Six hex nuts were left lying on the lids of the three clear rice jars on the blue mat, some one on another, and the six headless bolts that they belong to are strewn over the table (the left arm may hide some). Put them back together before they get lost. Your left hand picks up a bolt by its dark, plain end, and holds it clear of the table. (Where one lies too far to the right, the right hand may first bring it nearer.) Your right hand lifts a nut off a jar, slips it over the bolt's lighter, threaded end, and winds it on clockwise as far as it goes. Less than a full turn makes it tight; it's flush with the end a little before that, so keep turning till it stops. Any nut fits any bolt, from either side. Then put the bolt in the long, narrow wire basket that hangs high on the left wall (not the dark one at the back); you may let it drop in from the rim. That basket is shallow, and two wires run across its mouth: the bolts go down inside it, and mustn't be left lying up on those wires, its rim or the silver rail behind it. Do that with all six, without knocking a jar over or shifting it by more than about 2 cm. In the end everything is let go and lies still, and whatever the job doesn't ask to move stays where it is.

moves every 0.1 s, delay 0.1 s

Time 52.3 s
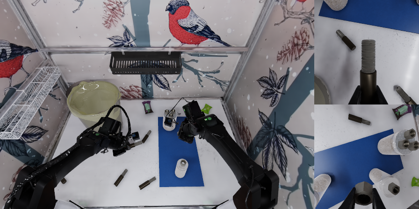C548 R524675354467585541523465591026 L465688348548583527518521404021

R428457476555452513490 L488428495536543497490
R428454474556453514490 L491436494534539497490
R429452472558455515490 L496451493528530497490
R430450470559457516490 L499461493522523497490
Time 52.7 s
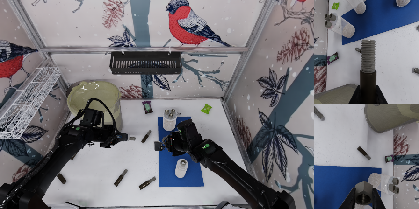C548 R504673343439562550487430570026 L459671349560574532485549414021

R434450474554464517490 L502472493515515497490
R439449479549470518490 L503477494511510497490
R448453491539479517490 L503480496508506496490
R457462499529487514490 L502481497507503496490
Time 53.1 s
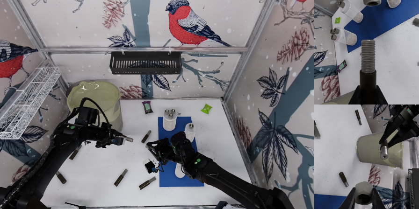C548 R486668336418536544477408532026 L459669348563572530474555421021

R470469503520492511490 L502480498506502496490
R479470503514496510490 L501481499506501495490
R487467502511497509490 L501482499505501496490
R491465501510498509490 L501488500504500497490
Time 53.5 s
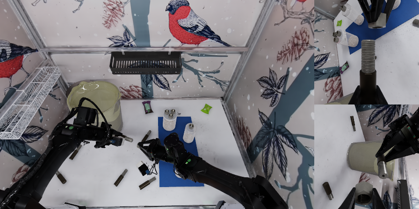C548 R479669337415531543477405522026 L459666347565569531475559423021

R493467500509498509490 L502494501
R495471499508498508490
R495473499508498507490 L501501502
R495474499508498507490 L501501502
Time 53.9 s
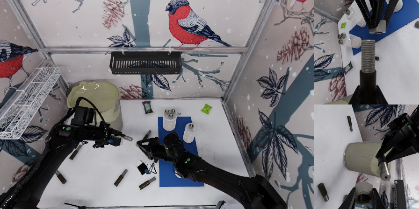C548 R479667337414528543479404520026 L460664347566567533475561425021

R495476498507498507490 L501502501
R497481498505499506490 L500502501
R498487498503499504490 L500503500
R500492499 L500503499
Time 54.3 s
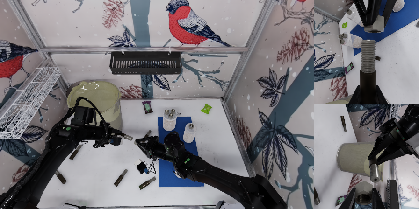C548 R477662337413522543483403515026 L460663347567567533476562425021

R501495499 L500503499
R501497499 L499503499
L499503500
L499503500
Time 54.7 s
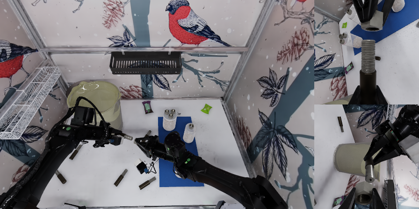C548 R477660337412520543485402513026 L460663347567567533476562425021

R501502500 L499503499
R501502500 L499503499
L499503499
R500502500 L500502500
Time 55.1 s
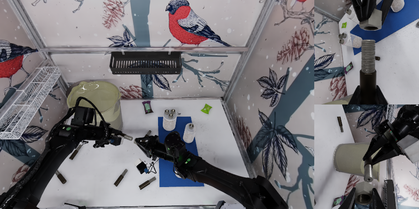C548 R477660337412520543485402513026 L460664347566567533476561425021

R500502500
R500502500
R500502500
R500502500
R499500498500499500490 L501500500
R498498495500497501490 L503500499500501500490
R498498495500497501490 L505500498
R498499496 L507500497500503500490
R499499497 L510500495500504500490
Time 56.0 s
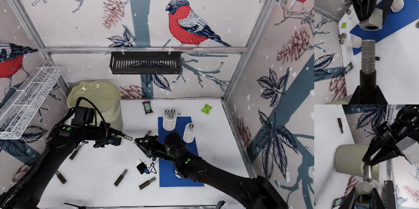C548 R477660336411520542485402513026 L460664347567567532475561425021

R499499498 L511499494500504500490
R499499499508498497490 L513499493500505500490
R499499499515496493490 L513499493500505500490
R499499499523495489490 L509499495500504500490
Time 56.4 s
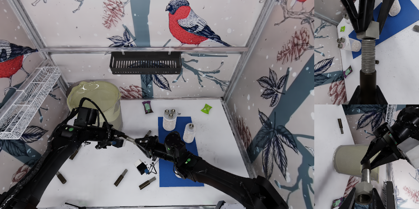C548 R477660336411520541483402509026 L464664345568567530472561426021

R499499499528495487490 L506499497
R497500500530496484490 L504499498
R495501501531498483490 L503499498
R496500501523500487490 L503499498
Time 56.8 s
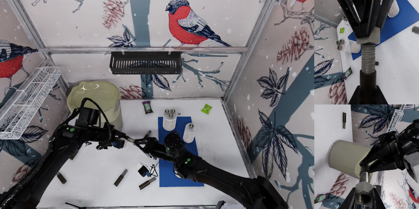C548 R476660336412521542470406483026 L464664345568567529472561426021

R497500501515500491490 L503499498
R498500501509500495490 L503499498
R498500501505500497490 L502499499
R498500501504500498490 L502499499
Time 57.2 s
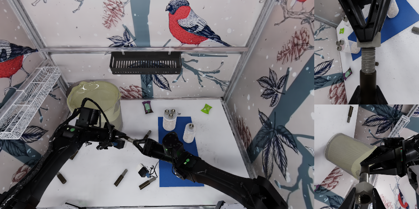C548 R476660336413522544464411473026 L465664344568567529471561426021

R498499501
R499499501
hold
hold
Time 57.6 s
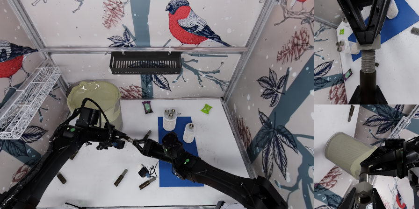C548 R475660335413522544463412471026 L465664344569567528471561426021

hold
hold
hold
R499500501492501505490
R499500501484503509490
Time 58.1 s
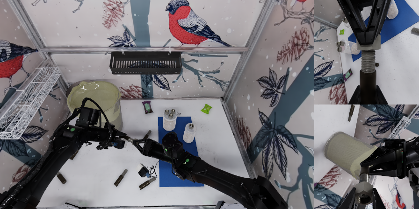C548 R475660336413522544463412471026 L465664344569567528471561426021

R498500501466506519490
R498499501452509527490
R498499501441511533490
R498499500435512537490
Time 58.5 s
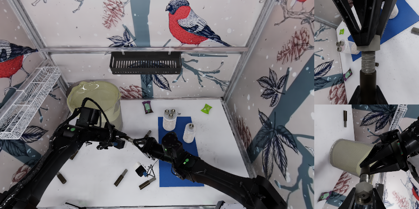C548 R475660336413522544480402508026 L465664344568567528471561426021

R498499500431513540490
R498500499429513541490
R497500499429514541490
R497500499428514541490
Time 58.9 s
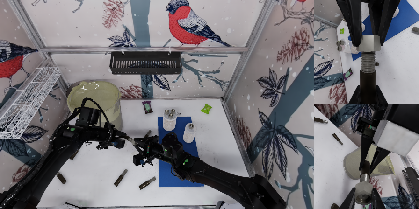C548 R475659337413519545518427566026 L465664345568567529471561426021

R497500499428514542490
R498500498428514542490
R498500498429513542490
R499500498429513542490
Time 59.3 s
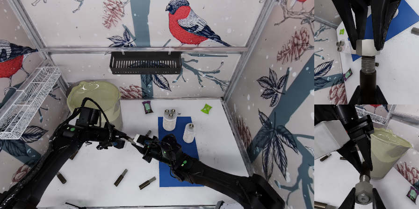C548 R474659337414517548547495588026 L465664344569567528471561426021

R498500498429513542490
R498500498428514542490
R498500497429513542490
R498500497430513541490
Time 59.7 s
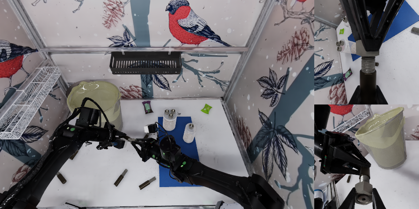C548 R474660338415517551548565559026 L465664344568567528471561426021

R498499497442510534490
R498499497452508528490
R500496500465507522490 L503495505505501499490
R501494502474506517490 L504493507506502498490
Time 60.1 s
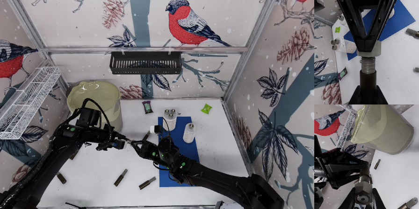C548 R474662336416519550534591523026 L464666342567570525471556422022

R501493502481504513490 L504493507507502498490
R501493502485504511490 L504493507507502498490
R501494501488503510490 L504493506506502498490
R501494501489502510490 L503493505505501498490
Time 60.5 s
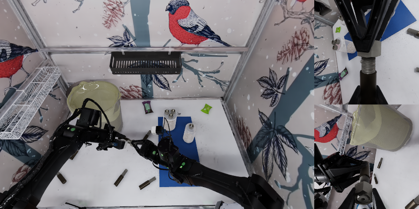C548 R474661337417519551531594515026 L464665343567569527471558424021

R500494500491501509490 L502494504504501498490
R500495499492501508490 L502495503503501499490
R499495498493500506490 L501496502
R499495498494500506490 L501496502
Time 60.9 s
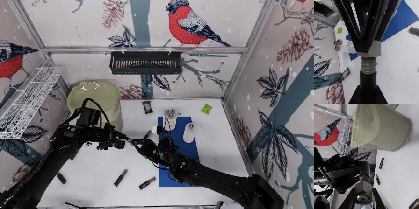C548 R474661337417519552528595510026 L465665344567569527471559425021

R499495498495500505490 L501496502
R499495498497499504490 L501496501
R499495498499499503490 L501496501
R499496498 L501496501
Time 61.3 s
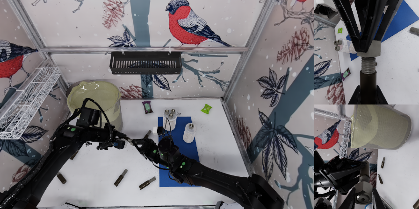C548 R474661338417519552525597505026 L465665344568568528471560425022

R499496497 L501497501
R498497497 L500498500
R498497496502498500490
R498498496503498499490
